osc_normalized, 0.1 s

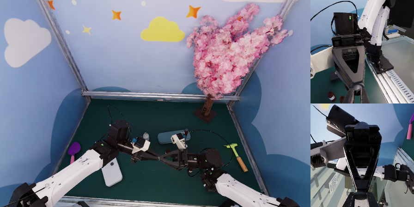R 176 -32 282, 3 99 12, 12 12 -99, 17. L 182 -6 284, -29 -94 -16, -95 30 -8, 10. Camera -56 -1 860, 68 0 -73, -1 -100 0

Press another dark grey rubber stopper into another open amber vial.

[0.000, 0.000, 0.000, 0.000, 0.000, 0.000, 1.00, 0.005, 0.000, 0.002, 0.013, 0.012, -0.002, 0.01]
